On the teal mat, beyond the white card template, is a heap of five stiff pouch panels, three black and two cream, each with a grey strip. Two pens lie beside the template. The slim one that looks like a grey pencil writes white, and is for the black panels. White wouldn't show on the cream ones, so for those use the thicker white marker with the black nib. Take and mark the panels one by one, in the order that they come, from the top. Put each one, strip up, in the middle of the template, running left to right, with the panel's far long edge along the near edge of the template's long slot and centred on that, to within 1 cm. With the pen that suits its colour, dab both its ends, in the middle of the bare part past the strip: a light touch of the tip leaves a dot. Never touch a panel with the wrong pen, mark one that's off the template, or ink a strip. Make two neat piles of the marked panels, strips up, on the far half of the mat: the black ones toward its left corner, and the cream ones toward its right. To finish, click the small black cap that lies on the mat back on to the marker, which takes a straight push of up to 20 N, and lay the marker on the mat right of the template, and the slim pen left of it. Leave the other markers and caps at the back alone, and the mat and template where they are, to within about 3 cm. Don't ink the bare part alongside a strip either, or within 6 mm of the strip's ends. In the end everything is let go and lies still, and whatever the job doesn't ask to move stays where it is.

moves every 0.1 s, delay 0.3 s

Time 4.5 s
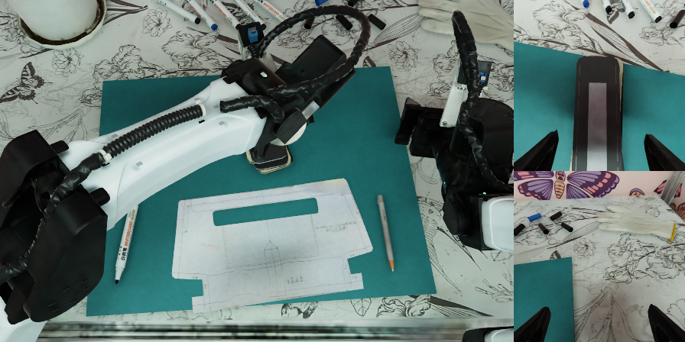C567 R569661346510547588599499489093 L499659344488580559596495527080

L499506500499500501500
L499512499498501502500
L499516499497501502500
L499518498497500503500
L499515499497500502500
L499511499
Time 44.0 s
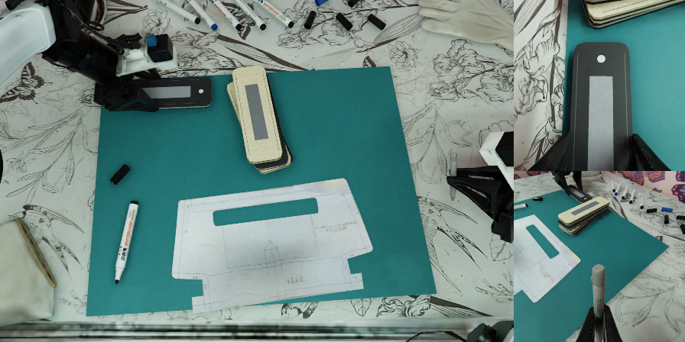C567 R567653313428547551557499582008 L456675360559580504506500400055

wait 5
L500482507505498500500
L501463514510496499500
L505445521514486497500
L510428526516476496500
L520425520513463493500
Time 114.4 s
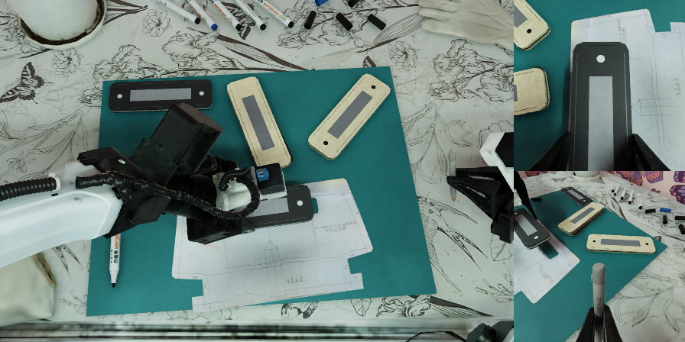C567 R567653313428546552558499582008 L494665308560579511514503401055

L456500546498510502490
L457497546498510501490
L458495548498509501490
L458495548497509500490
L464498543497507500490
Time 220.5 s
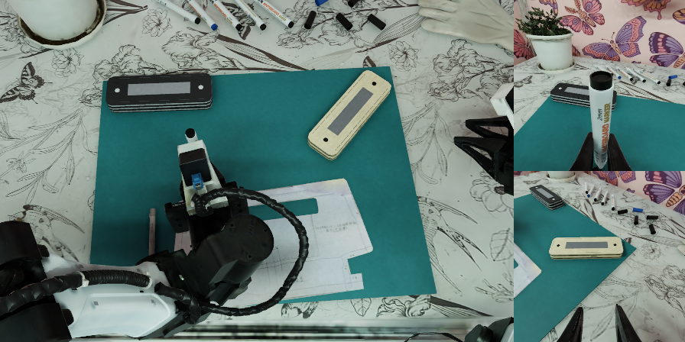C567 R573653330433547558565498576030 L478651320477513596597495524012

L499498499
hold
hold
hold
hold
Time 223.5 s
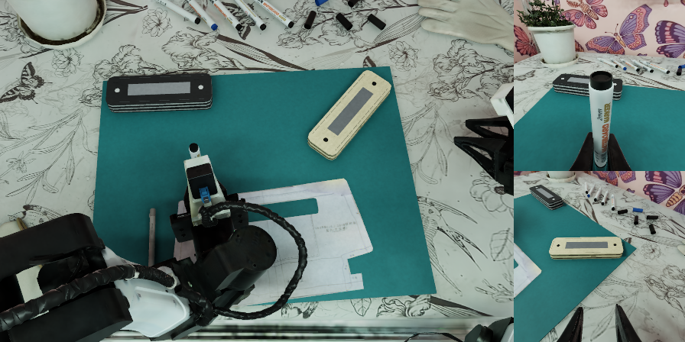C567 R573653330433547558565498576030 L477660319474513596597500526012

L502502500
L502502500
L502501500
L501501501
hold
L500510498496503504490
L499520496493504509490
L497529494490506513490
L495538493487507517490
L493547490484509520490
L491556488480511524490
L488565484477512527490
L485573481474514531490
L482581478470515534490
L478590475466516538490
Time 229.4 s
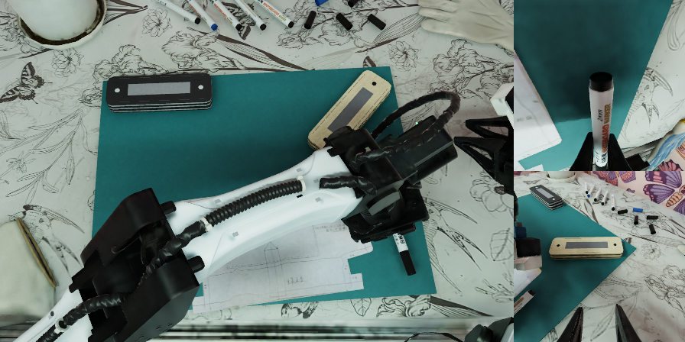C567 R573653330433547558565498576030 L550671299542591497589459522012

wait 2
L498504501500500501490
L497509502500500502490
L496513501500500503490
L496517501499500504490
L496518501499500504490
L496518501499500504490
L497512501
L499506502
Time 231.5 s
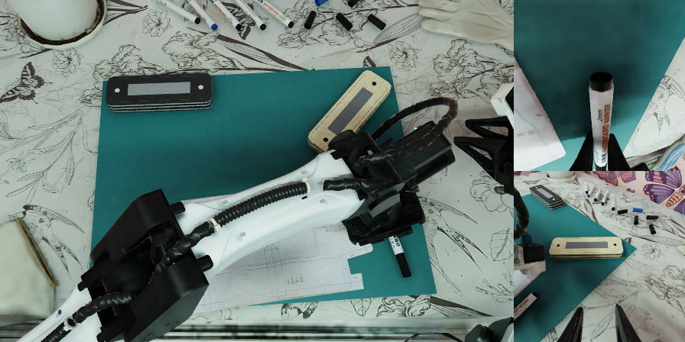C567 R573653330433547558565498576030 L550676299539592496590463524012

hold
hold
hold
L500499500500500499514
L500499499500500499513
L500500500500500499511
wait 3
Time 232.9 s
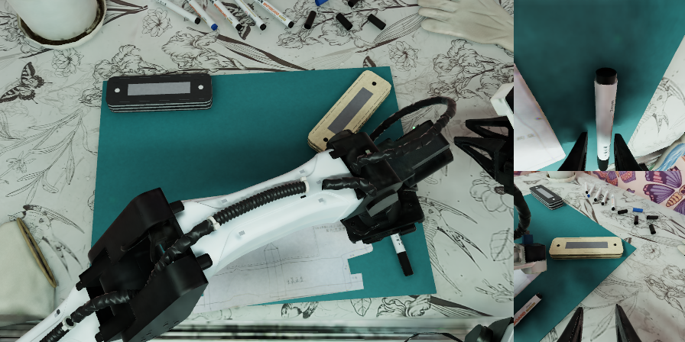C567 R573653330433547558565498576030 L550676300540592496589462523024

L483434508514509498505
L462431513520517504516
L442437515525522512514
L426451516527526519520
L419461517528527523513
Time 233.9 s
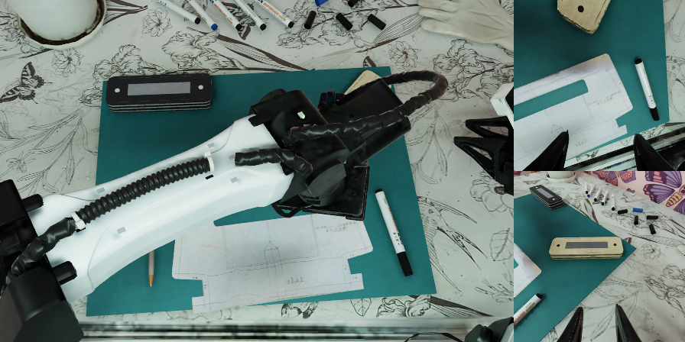C567 R573653330433547558565498576030 L520652304522596516596482479063

L489500502503503506500
L496494502503502502500
L497492503503501501500
L497493502
L498492502
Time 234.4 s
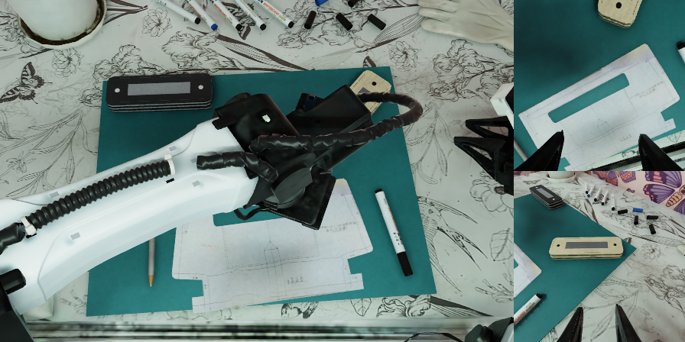C567 R573653330433547558565498576030 L508652305510597522594498466069

L499492502
L499492501
L500492501
L501493500
L502494500
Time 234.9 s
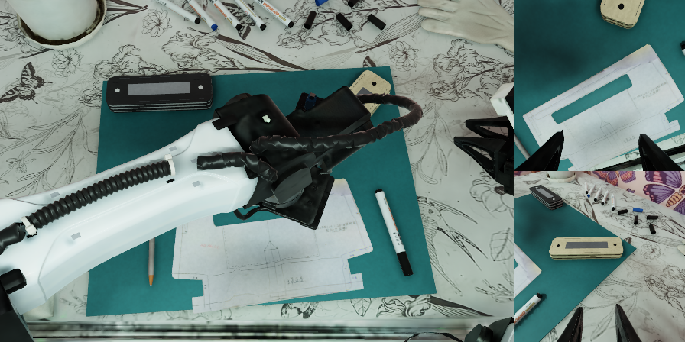C567 R573653330433547558565498576030 L507652306509597523594500465069

L502496500
L502497500
L502498500
L502498500
hold
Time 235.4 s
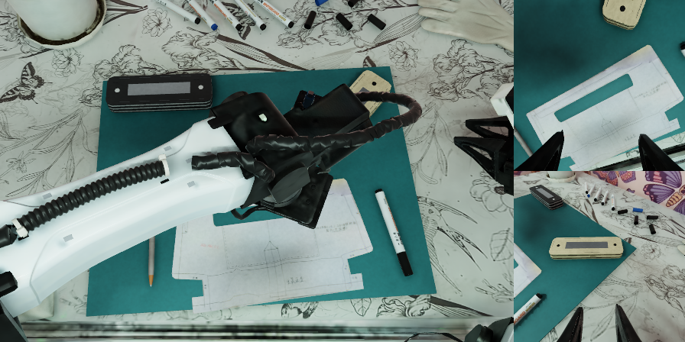C567 R573653330433547558565498576030 L506651306509597524594500465069

hold
hold
hold
hold
hold
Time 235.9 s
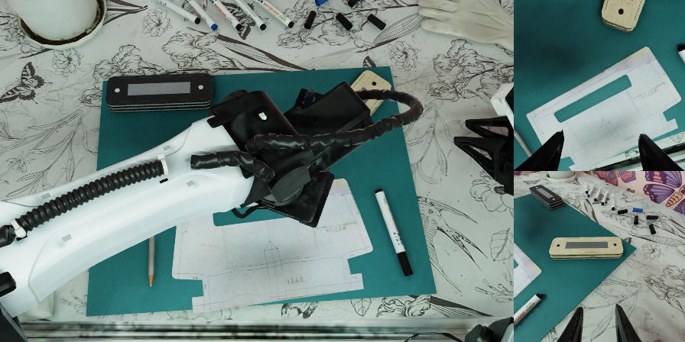C567 R573653330433547558565498576030 L507650306509596525594500465069

hold
hold
hold
hold
hold
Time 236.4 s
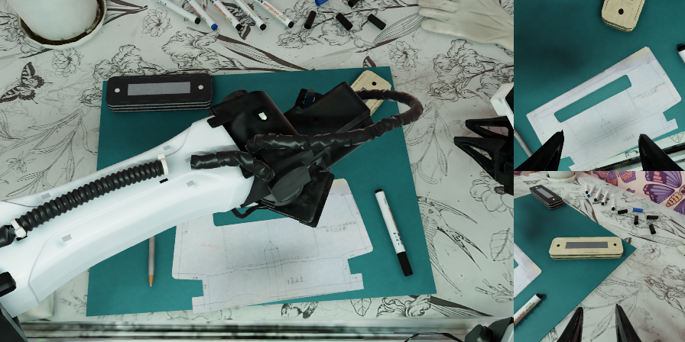C567 R573653330433547558565498576030 L507650306509596525594500465069

hold
hold
hold
hold
hold
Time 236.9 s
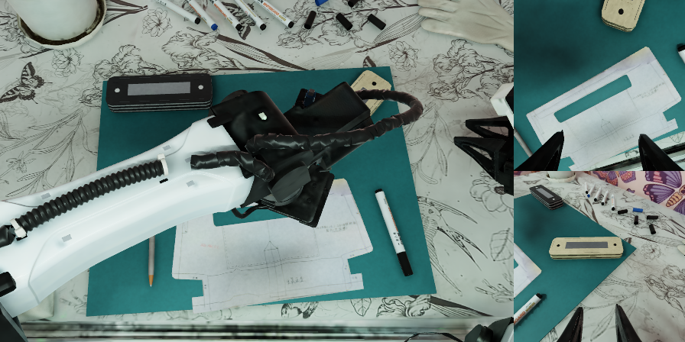C567 R573653330433547558565498576030 L507650306509596525594500465069

done
